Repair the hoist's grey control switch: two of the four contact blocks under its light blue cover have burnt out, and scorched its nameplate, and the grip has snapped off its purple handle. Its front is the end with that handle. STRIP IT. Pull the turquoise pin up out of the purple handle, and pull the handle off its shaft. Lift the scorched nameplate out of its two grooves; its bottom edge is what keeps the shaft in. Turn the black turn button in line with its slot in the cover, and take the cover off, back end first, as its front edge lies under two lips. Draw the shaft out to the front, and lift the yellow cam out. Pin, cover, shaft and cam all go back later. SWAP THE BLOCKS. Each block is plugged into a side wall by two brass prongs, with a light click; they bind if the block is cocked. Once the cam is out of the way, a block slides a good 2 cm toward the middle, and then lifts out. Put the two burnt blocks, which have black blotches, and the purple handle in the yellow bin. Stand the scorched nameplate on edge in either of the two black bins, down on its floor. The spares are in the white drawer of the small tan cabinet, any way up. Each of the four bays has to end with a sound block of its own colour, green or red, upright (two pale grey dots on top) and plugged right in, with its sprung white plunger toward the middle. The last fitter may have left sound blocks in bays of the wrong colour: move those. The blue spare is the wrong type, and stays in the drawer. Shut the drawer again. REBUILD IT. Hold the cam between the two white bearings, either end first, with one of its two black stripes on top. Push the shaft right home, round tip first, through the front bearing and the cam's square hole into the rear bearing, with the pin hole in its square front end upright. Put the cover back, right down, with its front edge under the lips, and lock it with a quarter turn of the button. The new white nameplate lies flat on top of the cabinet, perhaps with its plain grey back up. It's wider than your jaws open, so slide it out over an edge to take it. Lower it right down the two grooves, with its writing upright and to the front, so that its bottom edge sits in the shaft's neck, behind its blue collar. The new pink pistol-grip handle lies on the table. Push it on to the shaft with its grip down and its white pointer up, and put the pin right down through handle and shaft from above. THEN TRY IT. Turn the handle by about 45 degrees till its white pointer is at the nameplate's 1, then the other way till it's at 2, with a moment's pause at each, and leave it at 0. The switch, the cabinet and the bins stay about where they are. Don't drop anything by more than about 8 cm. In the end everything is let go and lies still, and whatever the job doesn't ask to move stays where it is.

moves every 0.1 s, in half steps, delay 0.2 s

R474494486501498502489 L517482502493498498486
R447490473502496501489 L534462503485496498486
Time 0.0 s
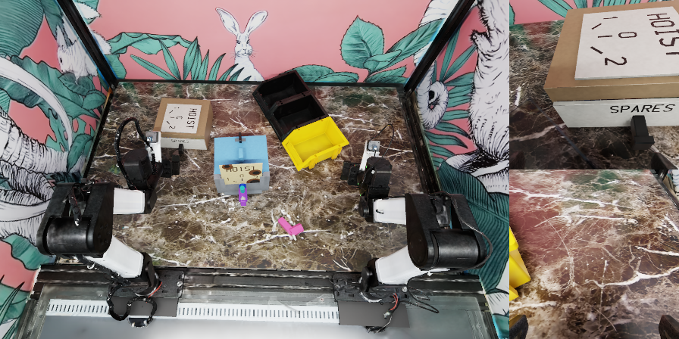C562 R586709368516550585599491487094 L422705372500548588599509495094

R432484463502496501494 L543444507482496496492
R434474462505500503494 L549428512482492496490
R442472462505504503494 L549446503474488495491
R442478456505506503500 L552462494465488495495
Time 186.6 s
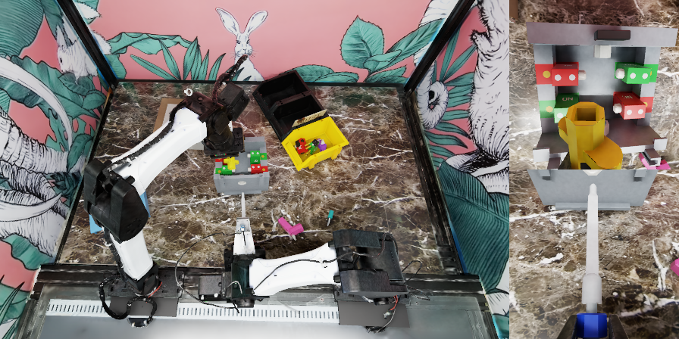C562 R493704303493564576600501508021 L483684357512598515599487507019

L498516507500498515490
L495514504501498512490
L497512503501498510490
L499512504501498510490
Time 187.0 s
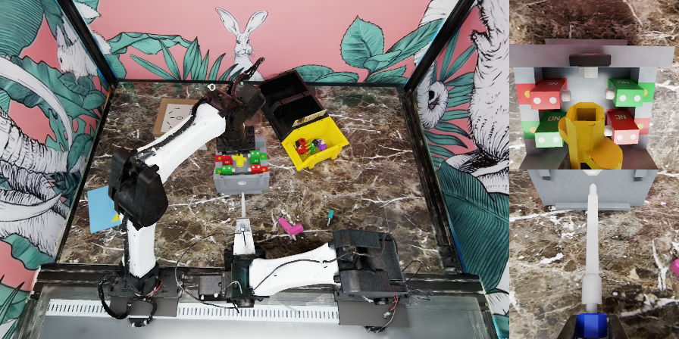C562 R493704303493564576600501508021 L486688360507599515600492506019

L500510506502498508490
L502506508502500508490
L502504508504500505490
L502504508504500505490
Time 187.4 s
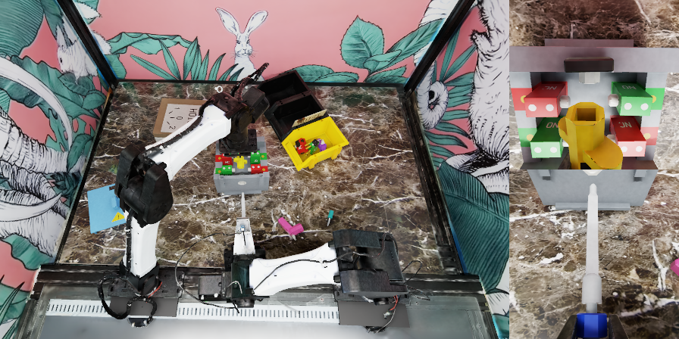C562 R493704303493564576600501508021 L487692361503599514600496506019

L499500504504498505490
L497496503
L496494501
L496492499
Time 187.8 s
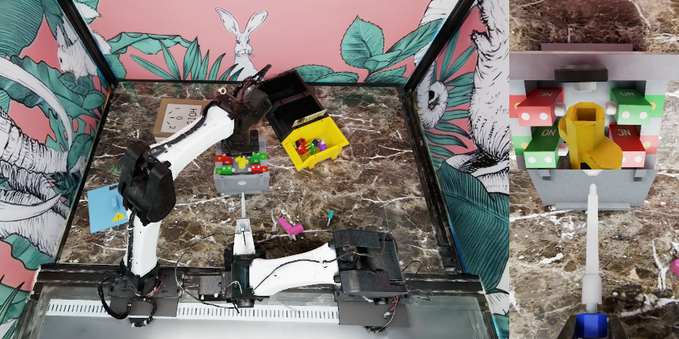C562 R493704303493564576600501508021 L488694362502599515600497506019

L496492499
L496492499
L496492499
L495492497
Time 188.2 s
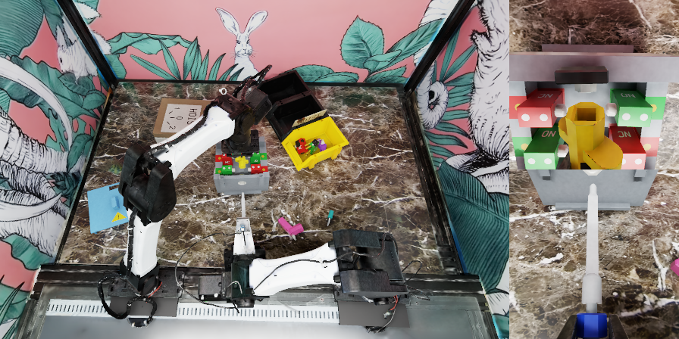C562 R493704303493564576600501508021 L488694362501599515600498507019

L495496495
L496500495
L497500497
hold
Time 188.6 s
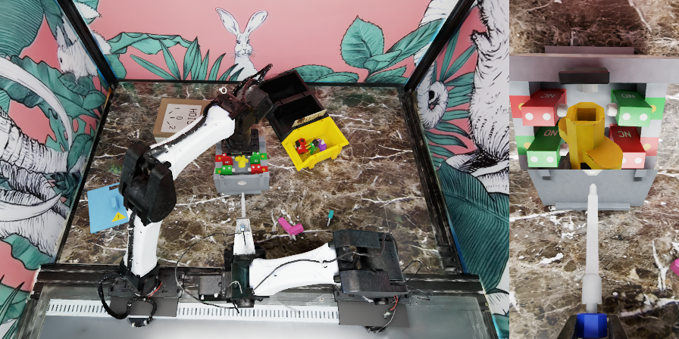C562 R493704303493564576600501508021 L487693362500599516600499507019

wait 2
L500520500
L500542500498500499490
L500542500
L499544496
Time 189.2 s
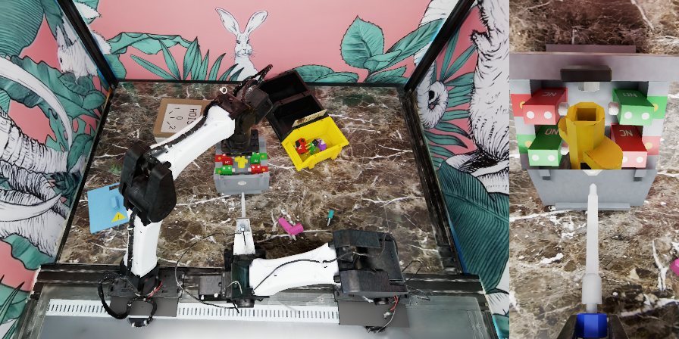C562 R493704303493564576600501508021 L487694362500599515600499507019

L503542497497502497490
L501536496
L503524489
L505518482495502497490
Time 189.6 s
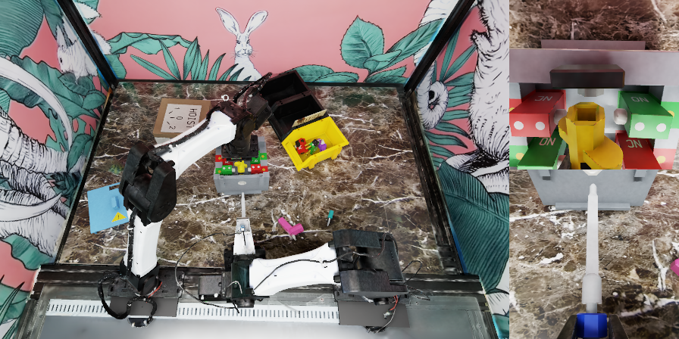C562 R493704303493564576600501508021 L486699361499599514600500507019

L503514481495502497490
L504506484
L503504489
L503502487
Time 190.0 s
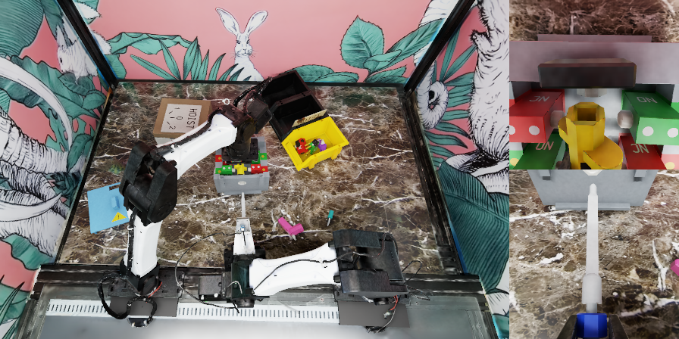C562 R493704303493564576600501508021 L486702360498599513600501507019

L503502487
L503510487486500495490
L501512487478500496490
L501514487476500496490
